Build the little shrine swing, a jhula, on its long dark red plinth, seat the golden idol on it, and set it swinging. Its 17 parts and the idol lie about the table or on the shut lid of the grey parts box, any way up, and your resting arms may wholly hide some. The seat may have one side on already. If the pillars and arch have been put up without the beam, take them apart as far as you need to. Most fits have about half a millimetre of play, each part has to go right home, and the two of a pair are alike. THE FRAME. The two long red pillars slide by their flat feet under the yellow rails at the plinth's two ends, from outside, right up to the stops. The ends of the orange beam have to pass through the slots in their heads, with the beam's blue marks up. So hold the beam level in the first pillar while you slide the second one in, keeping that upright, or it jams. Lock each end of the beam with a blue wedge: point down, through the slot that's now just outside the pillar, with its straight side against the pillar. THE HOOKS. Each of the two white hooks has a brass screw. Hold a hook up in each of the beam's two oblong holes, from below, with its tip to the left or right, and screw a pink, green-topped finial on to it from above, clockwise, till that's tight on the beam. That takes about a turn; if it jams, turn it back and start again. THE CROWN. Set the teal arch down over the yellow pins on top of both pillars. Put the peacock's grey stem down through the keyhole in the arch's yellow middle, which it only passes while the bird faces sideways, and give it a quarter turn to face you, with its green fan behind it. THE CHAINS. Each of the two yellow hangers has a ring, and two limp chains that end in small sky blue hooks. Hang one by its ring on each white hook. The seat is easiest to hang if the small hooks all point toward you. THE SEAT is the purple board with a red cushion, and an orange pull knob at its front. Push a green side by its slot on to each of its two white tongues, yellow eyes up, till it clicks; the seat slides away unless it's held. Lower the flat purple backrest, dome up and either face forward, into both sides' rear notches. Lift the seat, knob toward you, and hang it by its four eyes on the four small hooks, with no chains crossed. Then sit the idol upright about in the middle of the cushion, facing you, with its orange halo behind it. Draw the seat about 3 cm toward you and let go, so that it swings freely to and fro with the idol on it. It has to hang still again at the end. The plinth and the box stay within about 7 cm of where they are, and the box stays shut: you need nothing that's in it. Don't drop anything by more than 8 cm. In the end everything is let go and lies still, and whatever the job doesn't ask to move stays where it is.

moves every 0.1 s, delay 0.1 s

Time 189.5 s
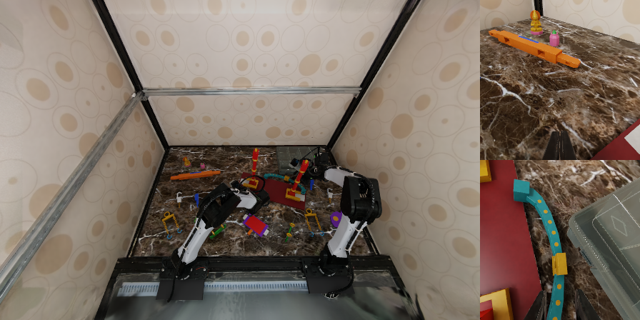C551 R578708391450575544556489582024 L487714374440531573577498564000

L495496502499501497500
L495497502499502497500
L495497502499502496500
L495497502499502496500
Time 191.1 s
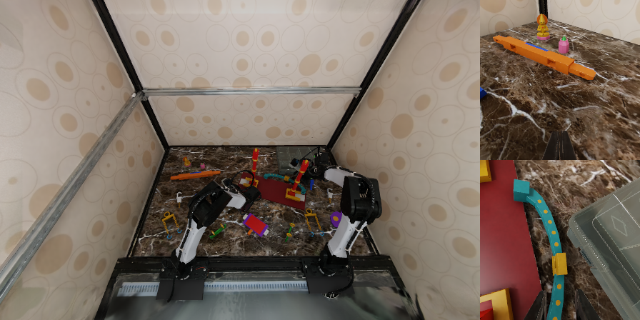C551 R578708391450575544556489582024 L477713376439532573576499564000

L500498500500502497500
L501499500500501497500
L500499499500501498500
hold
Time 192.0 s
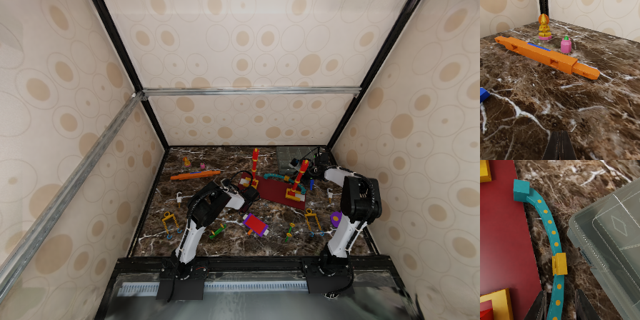C551 R578708391450575544556489582024 L476713376439532573577500564000

L502499501
hold
hold
hold
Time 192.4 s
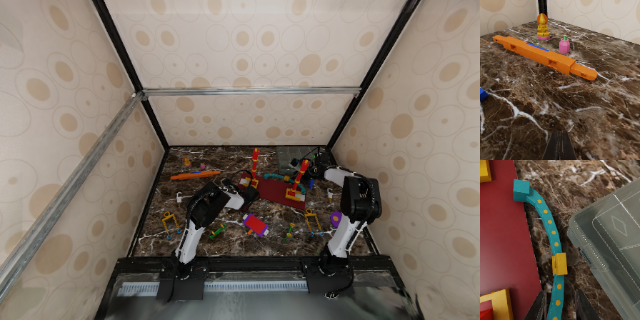C551 R578708391450575544556489582024 L476713376440533573577498564000

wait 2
L503493497501500502500
L505487493501499503500
L508481486501499503500
L511476482501499503500
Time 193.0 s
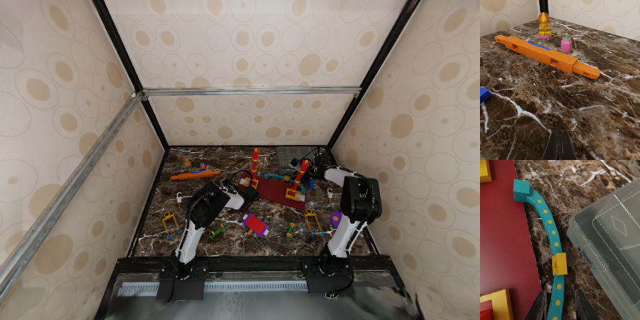C551 R578708391450575544556489582024 L476713375439534572577501564000

L515468478502500503500
L515464476502499503500
L513466475501499500500
L512470474499499497500
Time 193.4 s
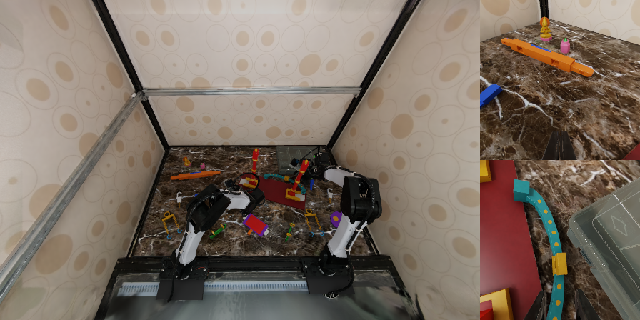C551 R578708391450575544556489582024 L482705369440535572577500564000

L500484467495501493540
L490497462491504489540
L480509463488507487539
L478515470487509486515
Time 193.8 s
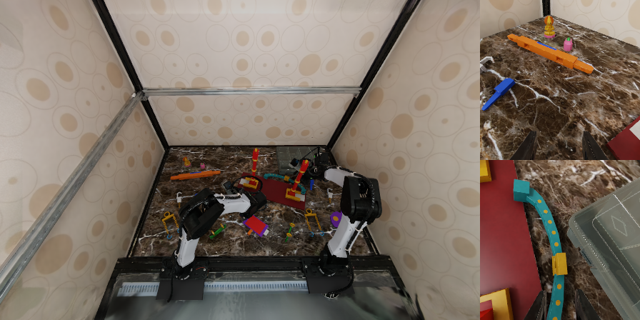C551 R578708391450575544556489582024 L477701356447546571579496561049

L491517488489514486507
L500517501492517487500
L506512510496521490500
L510507514499524491500
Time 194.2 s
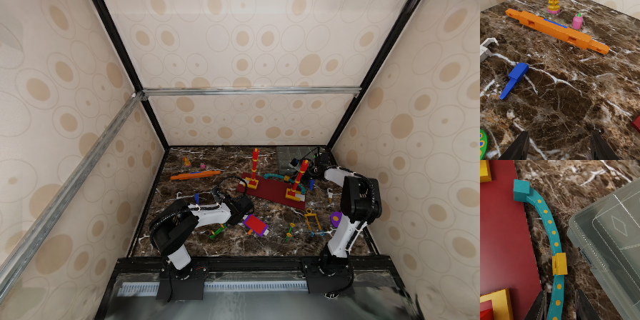C551 R578708391450575544556489582024 L471705353461557572584491553053

L513497515504527493500
L514489517508528494500
L514480516514529497500
L513473515518529499500
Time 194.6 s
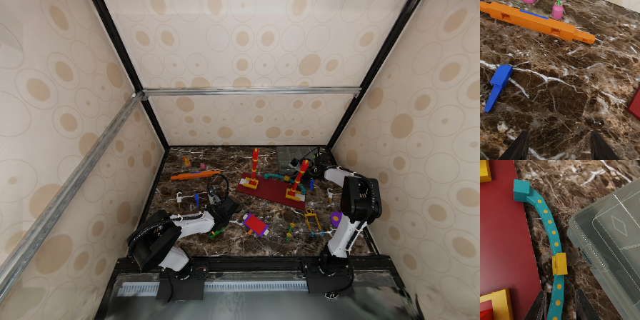C551 R578708391450575544556489582024 L469705355484556582595485529053

L512467514522527501500
L512461514525525502500
L516465519524522503500
L518470522523519503500
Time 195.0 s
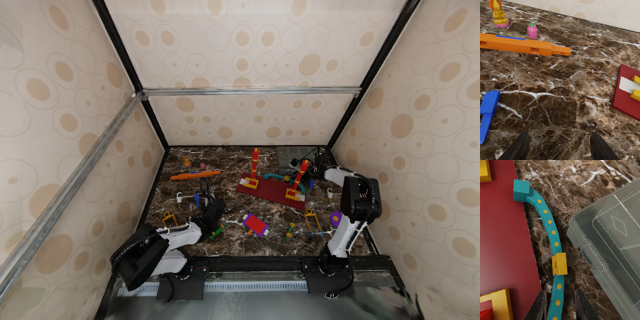C551 R578708391450575544556489582024 L468701357500541591599487506053

L519473524522516503500
L517474522522514503500
L514472520522513504500
L511470518523512504500
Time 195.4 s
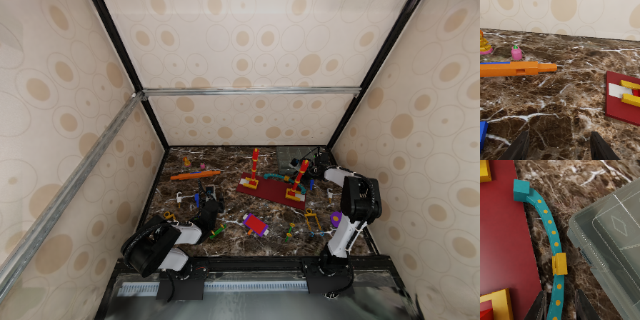C551 R578708391450575544556489582024 L470700361508532594600494494053

L508475513519509503500
L506480509514506502500
L506480506511504500500
L506482506509503498500
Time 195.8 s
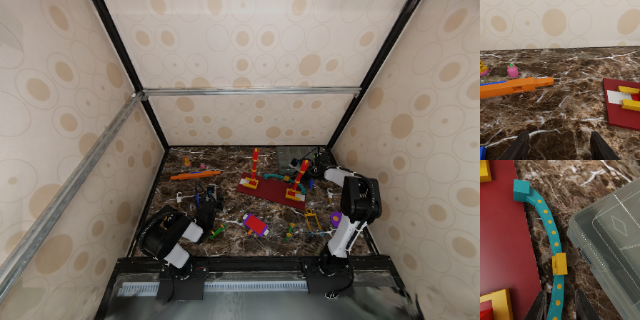C551 R578708391450575544556489582024 L470698364512522597599500488053

L506487504507503498500
L505490504506502497500
L505491503505502497500
L505492503504502497500
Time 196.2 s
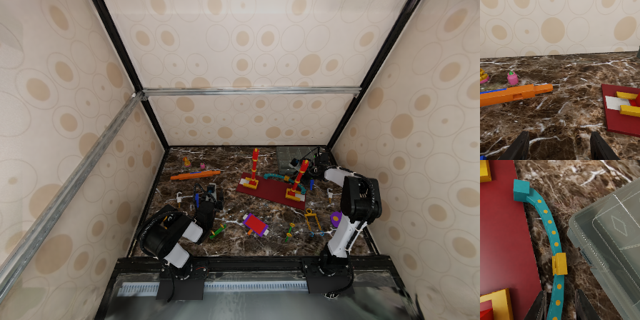C551 R578708391450575544556489582024 L470697364512520597599500487053

L504491503504502498500
L503493502503501498500
L502495502
L502497501
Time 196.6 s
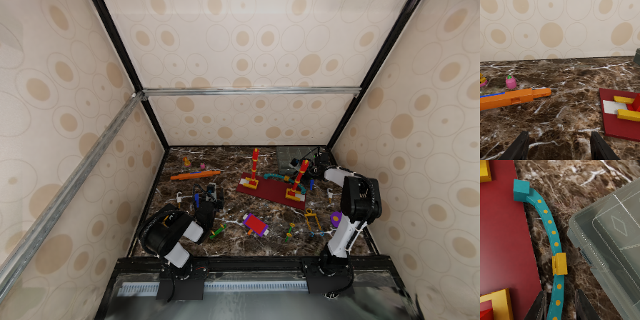C551 R578708391450575544556489582024 L471695365514517598599499486053

L501499501
hold
hold
hold
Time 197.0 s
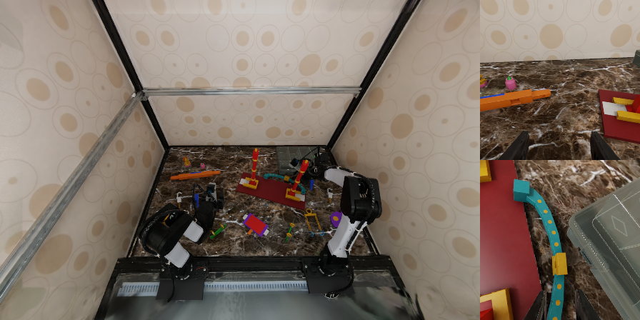C551 R578708391450575544556489582024 L471695365514517598599499486053

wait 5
L504497507501501500500
L507495514501501499500
L508497522
L507500525
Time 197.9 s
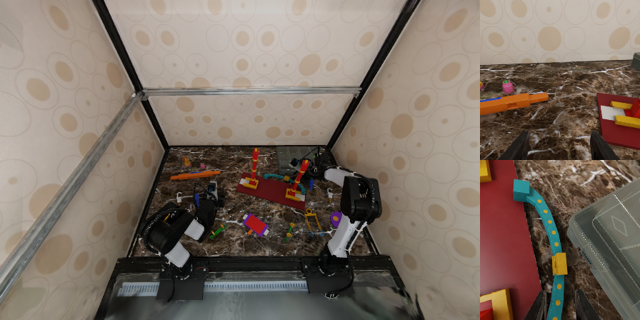C551 R578708391450575544556489582024 L473693370515514598599498486053

L504504518
L503506516
L502506514
L501507513
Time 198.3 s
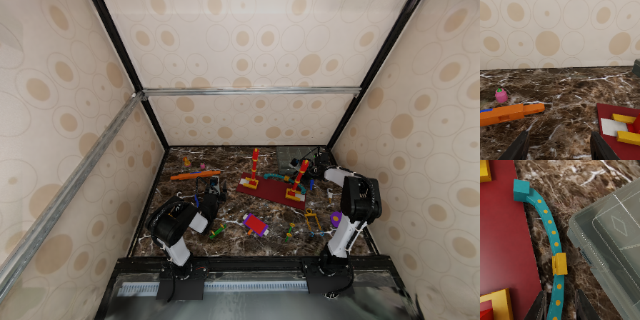C551 R578708391450575544556489582024 L475693375515514598599497486053

L500506511
L500506510
L499507510
L499507507
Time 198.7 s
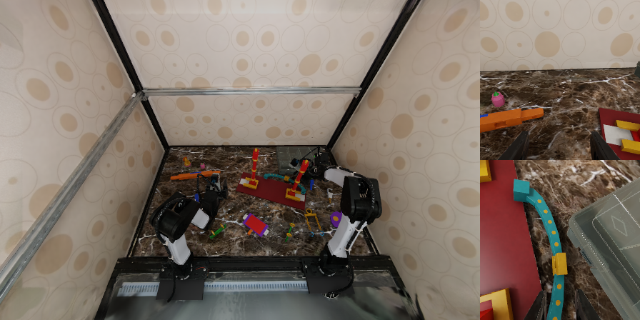C551 R578708391450575544556489582024 L475693379515514598599497486053

L499507505
L499506504498500502500
L499506503
L498506502498499502500
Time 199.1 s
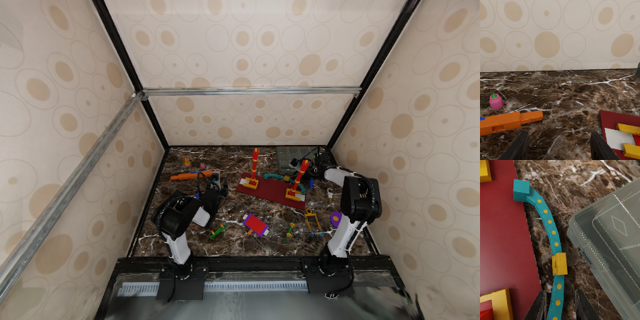C551 R578708391450575544556489582024 L475693380515514598599497485053

L497508499498499503460
L496510497497499503460
L497509497497500503474
L497507497498500502493
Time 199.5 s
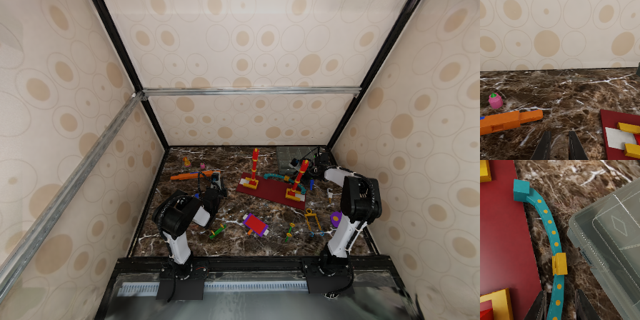C551 R578708391450575544556489582024 L475694380515514598599497485010

L497507497498500502500
L496507497498499502500
L496507497498499502500
L496507497498499502500
L497507497498500502500
L497507497498500502500
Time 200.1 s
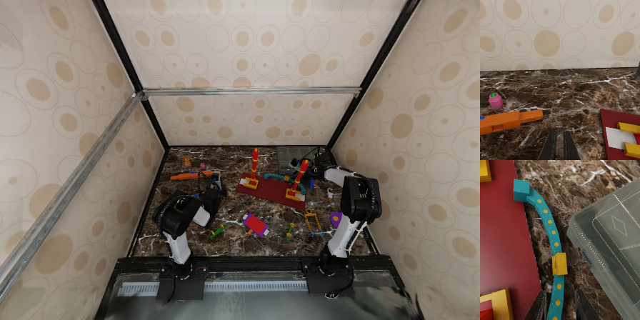C551 R578708391450575544556489582024 L475695380515515598599497486005

L498505498
L499503498
hold
hold
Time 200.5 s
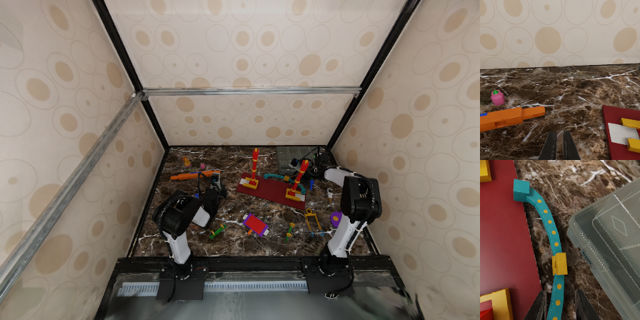C551 R578708391450575544556489582024 L474696380514516598599499486005

hold
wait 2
R500505501497499501500 L510505499498510502500
R499510502493499502500 L520510498496519504500
R499512503489498504500 L528516497494531507512
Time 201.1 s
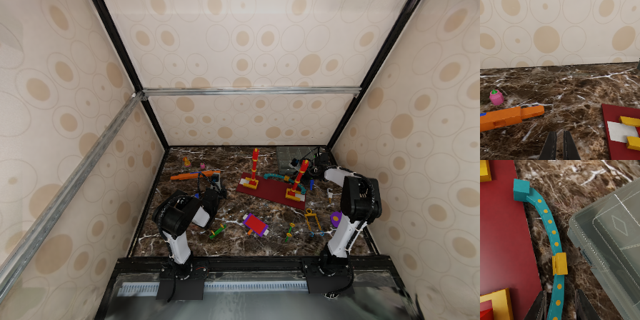C551 R578709391450576542556491582024 L475697380519517597598500480005

R498510502486498505500 L534519495493539508512
R498506500486497507505 L536520495492544509517
R497505498485497508505 L538517495492547508511
R496505496485497508505 L538514495493548507515
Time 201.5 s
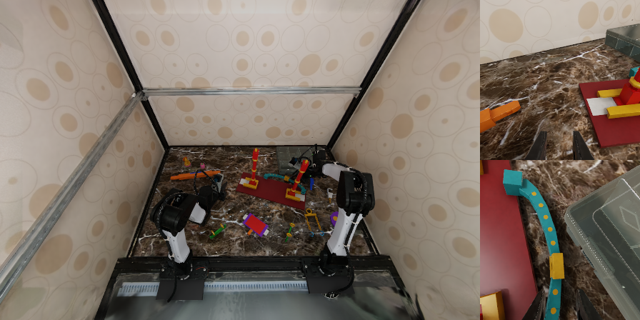C551 R578713394448579532556502583029 L481703380549528583585504448026

R495506495484496508500 L535516493492549507510
R495506495485496508500 L532517491492546506515
R496505496486497508500 L528516490492543506511
R496499494488497507500 L525514489492539505515
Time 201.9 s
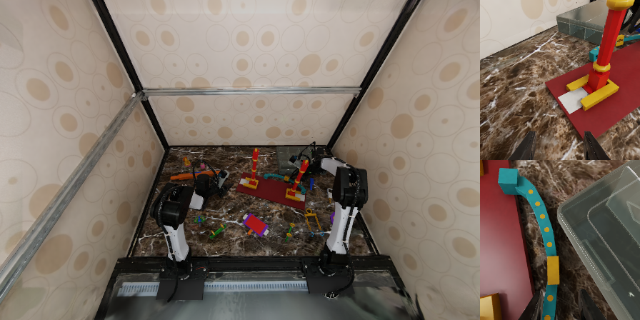C551 R578716396444580520553516583031 L490707383577537551553506415049

R496493493491498507500 L521512489492535505510
R496491494495498506500 L520511487492532504515
R496493495497498505500 L520511484492530504511
R497496496498499504500 L518510483492527503515
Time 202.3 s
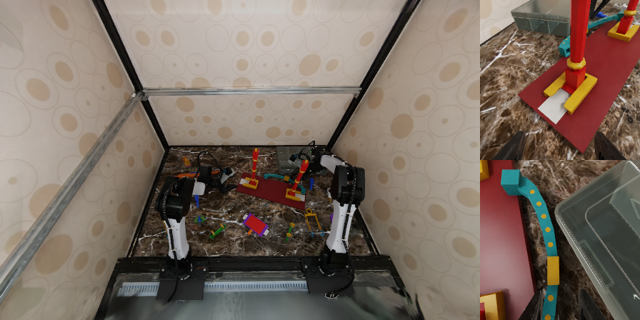C551 R578715396442580517552520583031 L495709384586543529529506405066

R497496497498499504500 L516509483491525503510
R497496497499499504500 L514507483491524502515
R497496497499499504500 L514505483491523502510
R497497498499499504500 L514504481491522501505
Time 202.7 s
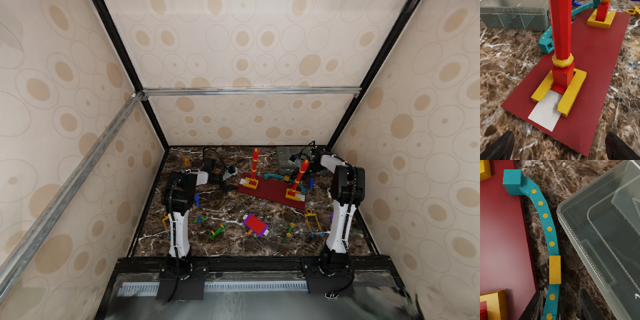C551 R578715395442580517552521583031 L497711386587548511509506401085

R497497498499499503500 L515503479490522501500
R498498499 L513504478489521502500
L511505479489521504500
L511503478489520503500
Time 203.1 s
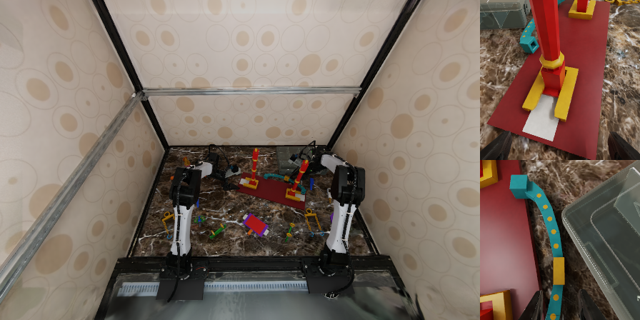C551 R577714395439578516551523583031 L501713387584553491488504401085

L511502479489519502500
L513501482489517501500
L515500485490515501500
L518500491490510501500
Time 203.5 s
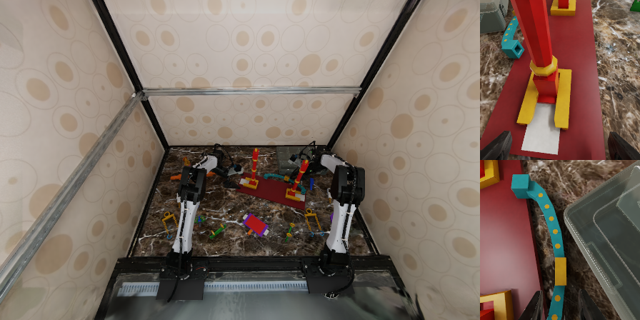C551 R577714395439578515551523583031 L504715388582554479474503404085

L521500495490506501500
L518496499493503500500
L515492502495502500500
L509491498495501500500
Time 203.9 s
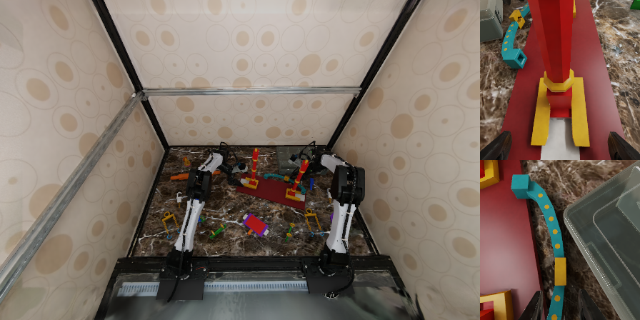C551 R577714395439578515551523583031 L510715392581553476469505405085

L505493495494500500500
L503497488492500501500
L503498487491500501500
L503499487491500501500
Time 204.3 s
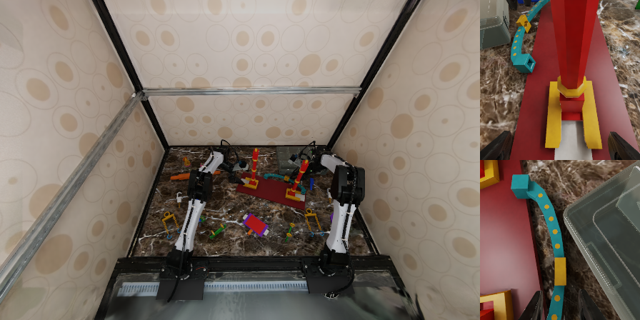C551 R577714395439578515551523583031 L510713394581554477469508405085

L503499487491500501500
L503499487491500501500
L503498488492500501500
L503499491494500500500
L502499494496500500500
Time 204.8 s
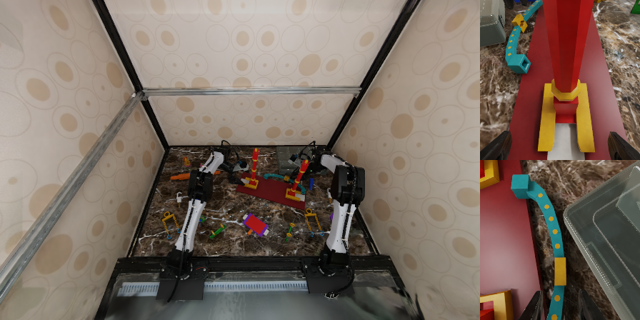C551 R577714395439578515551523583031 L511713392581553474468502405085

L501498497
L500498500
L500498501
L500498501
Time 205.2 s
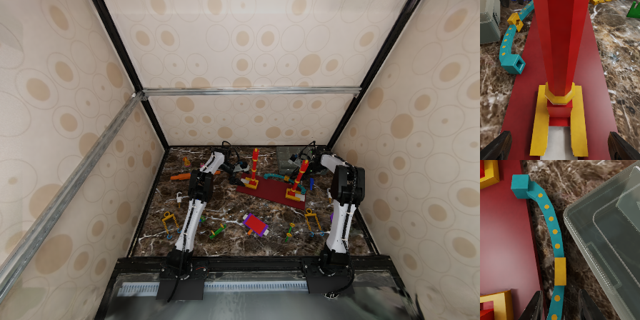C551 R577714395439578515551523583031 L511714391580553473469500405085

L501498502
L501498502
L500498501
L500498501
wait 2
R497505501 L500503501
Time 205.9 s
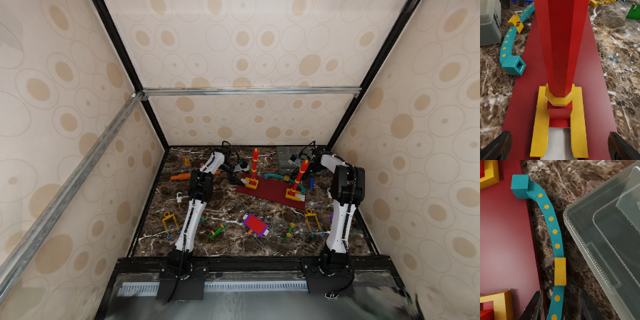C551 R577714395439578515551523583031 L511713391581553473469500405085

R493511501 L500508501
R489516502 L501511502502500499500
R487520501499501500500 L501515501
R484522497 L501515501
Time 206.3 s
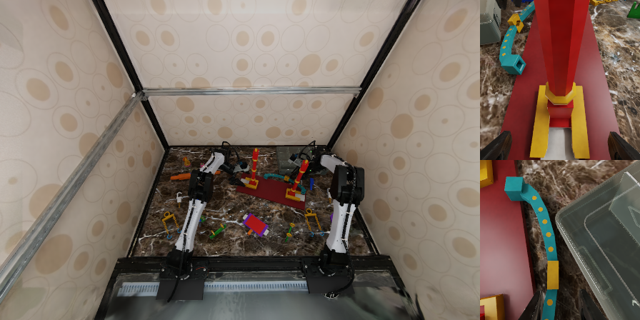C551 R577716397440578518551520584031 L511716390581552473469500405085

R483522495497501500500 L501513502
R485520496497501500500 L502512503
R488518497497501499500 L502512502
R492516497497501499500 L502511501
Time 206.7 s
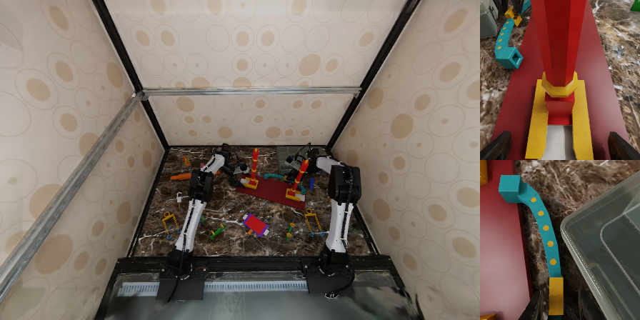C551 R572720397439577517551522583031 L511718391581552474469502405085

R493515497 L501512499499501500500
R494515496 L501512498
R495513496 L501511498
R495512496 L501507499
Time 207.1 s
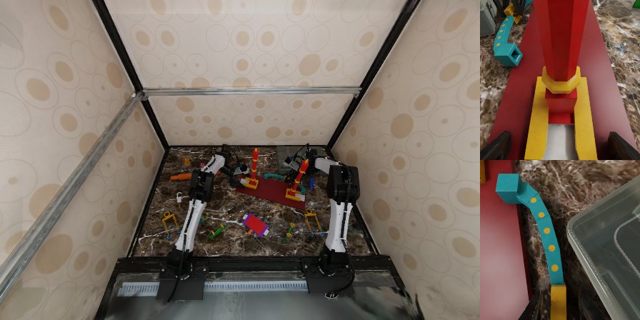C551 R571721397439577517551522583031 L511721391581552473469500405085

R498507498498501499469 L501501500500500500460
R500503500499501499469 L501498501500501500460
R501503499498500499488 L501498501500501500478
R500503499498500499489 L501499501501501500487
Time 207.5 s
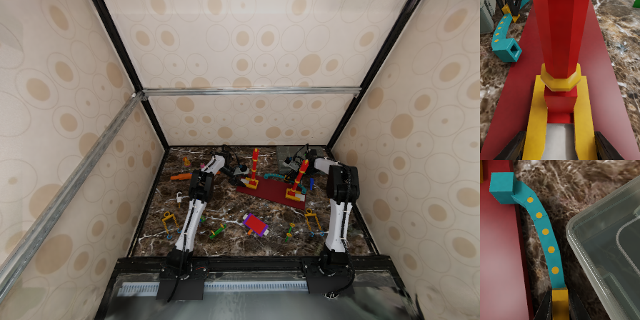C551 R571721397439577517551522583013 L511721391581552473468500405058

R499503498498500499489 L501499500500500500486
R499503497 L501499500501500500486
R499503497
R499503497
R499503497
R500503498
R500503498
R500503498
R500503498
R500503498
R500503498
R500503498
R500502498
R500502498
R500503498
R500502498
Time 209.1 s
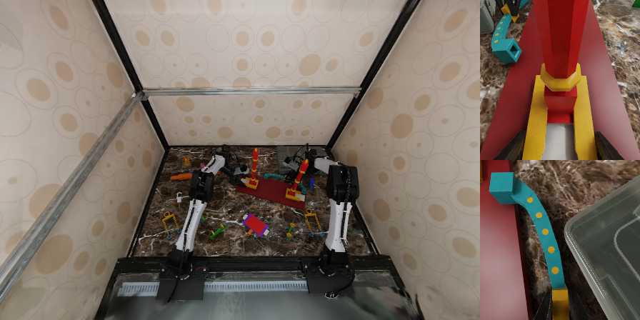C551 R571721397440578517551522583013 L511721391581552473468500405058

R500502498
R500502498
R500502498
R500502499
R500502499
R500502499
R500502499
R500502499
R500502499
R500502499
R500492500501500499490
R500481502502500499490
R501477501 L499491503503500500490
R501473501 L498483506506500499490
R501469502503500501490 L494484505507499499490
R500465504505500501490 L491484503507499499490
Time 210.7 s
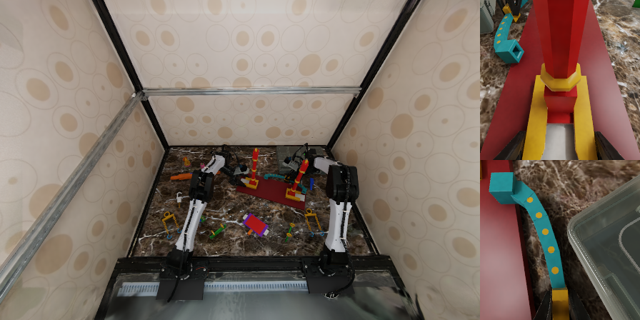C551 R571721396441580514552524582013 L511721390581552474469501405058

R500465507507500501490 L487485500507498499490
R500465509508500502490 L484485499507498499490
R500465511509499502490 L480486497507498499490
R500465512510499502490 L476486497507499500490
